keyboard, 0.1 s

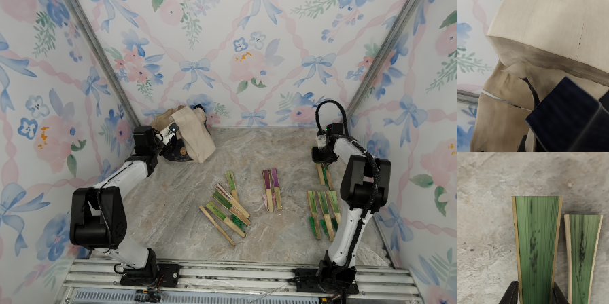R 408 800 580, 2 92 38, 100 0 -5, 26. L -306 635 605, -3 39 92, 61 74 -29, 6. Camera 850, -2 78 62, 100 3 0

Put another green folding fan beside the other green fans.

R> r1 z11 L> x6
